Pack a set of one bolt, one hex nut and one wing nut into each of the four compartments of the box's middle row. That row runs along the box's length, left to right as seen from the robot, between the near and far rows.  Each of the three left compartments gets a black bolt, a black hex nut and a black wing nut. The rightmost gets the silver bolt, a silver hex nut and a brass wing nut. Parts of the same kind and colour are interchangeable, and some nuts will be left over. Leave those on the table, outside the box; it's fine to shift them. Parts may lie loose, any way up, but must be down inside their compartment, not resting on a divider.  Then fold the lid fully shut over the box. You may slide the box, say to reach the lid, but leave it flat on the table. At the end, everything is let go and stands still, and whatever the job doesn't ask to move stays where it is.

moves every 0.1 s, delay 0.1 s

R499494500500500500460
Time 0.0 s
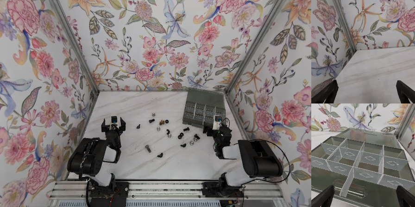C550 R595702377505533594600494497095 L433688373470505595593522528095

R498488499500500500460
R487480496498499500460
R476473493497498499479
R455481487489496498489
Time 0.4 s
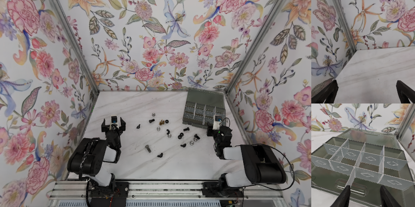C550 R592698375503534594600494499041 L433688373470505595593522528095

R445495480480495496500
R437513473470495494500
R439524467464496491500
R440529463462496489500
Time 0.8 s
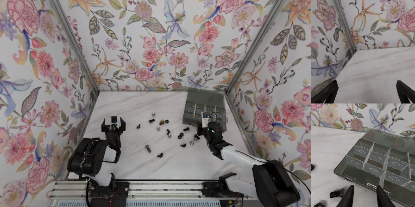C550 R569691371491545589599492514036 L433688373470505595593522528095

R443530461461497487500
R444530460461496486500
R445527459462496486500
R445523458464495487500
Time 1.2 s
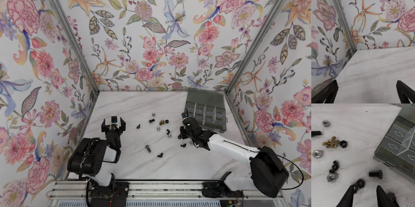C550 R542697363487574566595490530036 L433688373470505595593522528095

R443521457464494487500
R441520455463493488500
R440518454463492488500
R441516452463492488500
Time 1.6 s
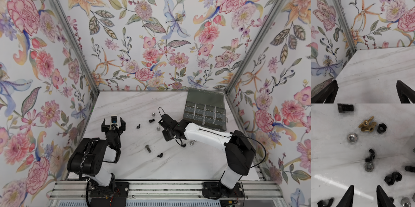C550 R518703354490592538590492543036 L433688373470505595593522528095

R443515451464491488500
R454513453470493489500
R465511456476495489500
R483508462482498490500
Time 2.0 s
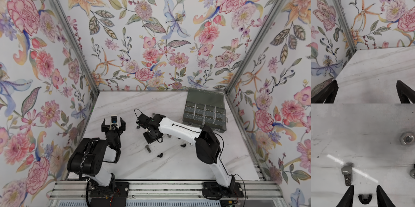C550 R493707345492599512584501554036 L433688373470505595593522528095

R492505471488500491500
R505503479491502492500
R509502486494502493500
R510502490495502494500
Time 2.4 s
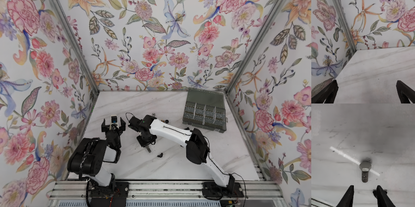C550 R487708339496600503584502555036 L433688373470505595593522528095

R508503492496501495500
R506502493496501496500
R506503493497501496500
R505503494497500497500
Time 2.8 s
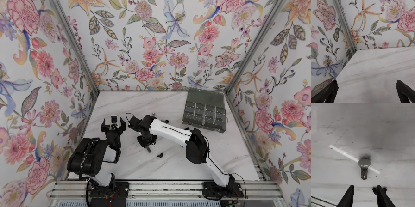C550 R488708338498600501584501554036 L433688373470505595593522528095

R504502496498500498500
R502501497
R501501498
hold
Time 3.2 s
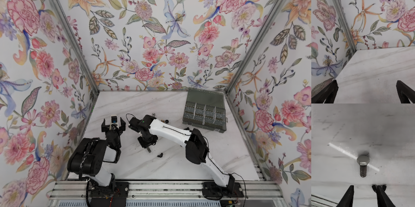C550 R489709337500600499584500554036 L433688373470505595593522528095

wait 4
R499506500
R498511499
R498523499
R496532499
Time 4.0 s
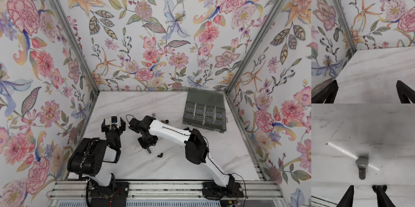C550 R490711336501600498584500554036 L433688373470505595593522528095

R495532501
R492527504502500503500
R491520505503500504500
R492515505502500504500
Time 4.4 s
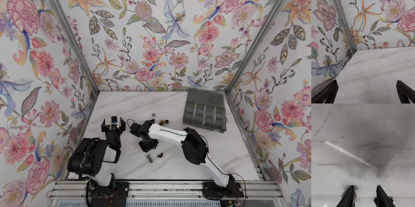C550 R490720335503600497584499554036 L433688373470505595593522528095

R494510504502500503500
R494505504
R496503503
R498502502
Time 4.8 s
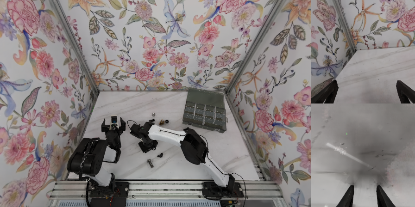C550 R489723336500600499584500554036 L433688373470505595593522528095

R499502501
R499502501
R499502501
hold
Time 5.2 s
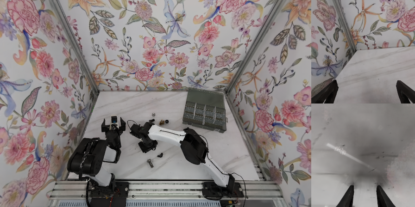C550 R489723336500600499584501554036 L433688373470505595593522528095

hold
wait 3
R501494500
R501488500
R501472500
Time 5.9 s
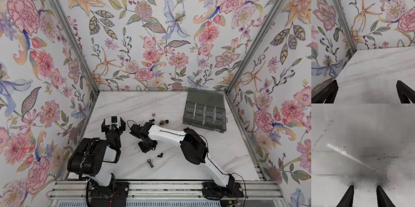C550 R488723336500600499584501554036 L433688373470505595593522528095

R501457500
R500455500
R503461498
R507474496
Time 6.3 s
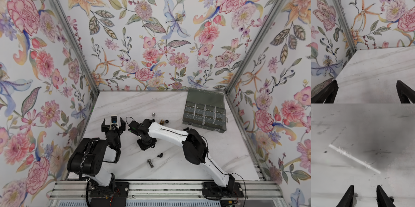C550 R487715337498600500584501554036 L433688373470505595593522528095

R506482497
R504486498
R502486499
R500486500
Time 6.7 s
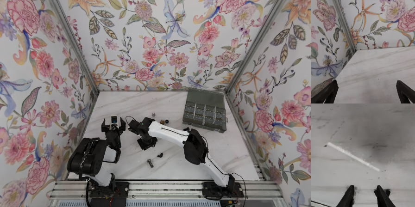C550 R489713336501600498584500554036 L433688373470505595593522528095

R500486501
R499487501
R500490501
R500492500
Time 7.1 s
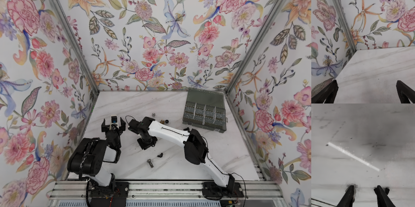C550 R488712336501600498584500554036 L433688373470505595593522528095

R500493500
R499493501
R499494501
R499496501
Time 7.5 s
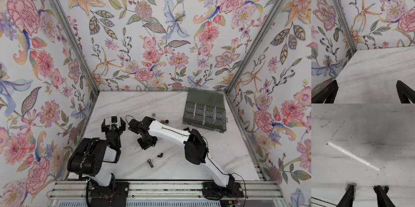C550 R489711336501600498584500554036 L433688373470505595593522528095

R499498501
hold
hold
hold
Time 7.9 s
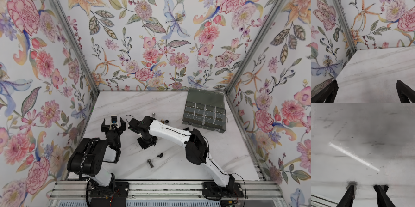C550 R489709336500600499584501554036 L433688373470505595593522528095

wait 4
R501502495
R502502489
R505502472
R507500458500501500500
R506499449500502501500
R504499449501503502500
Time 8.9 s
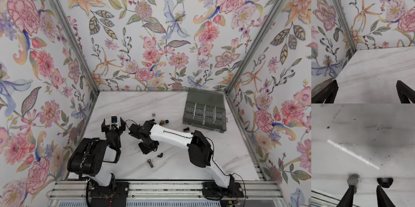C550 R491710327502600498584500555036 L433688373470505595593522528095

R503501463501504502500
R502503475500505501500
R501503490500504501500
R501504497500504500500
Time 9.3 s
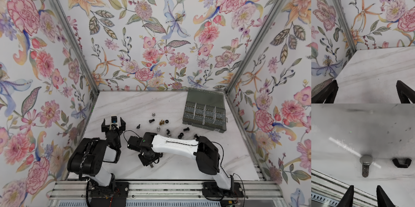C550 R492709313500600498584501555036 L433688373470505595593522528095

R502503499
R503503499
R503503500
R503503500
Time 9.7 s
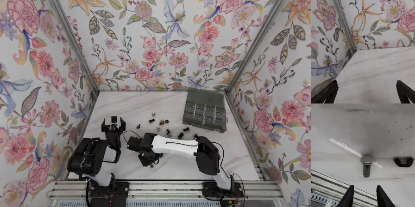C550 R492709313500600498585501553036 L433688373470505595593522528095

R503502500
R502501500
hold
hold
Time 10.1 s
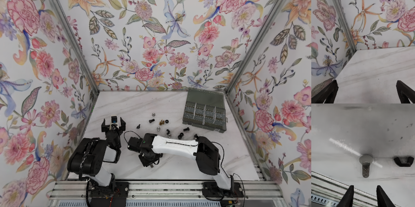C550 R493710313501600498585500552036 L433688373470505595593522528095

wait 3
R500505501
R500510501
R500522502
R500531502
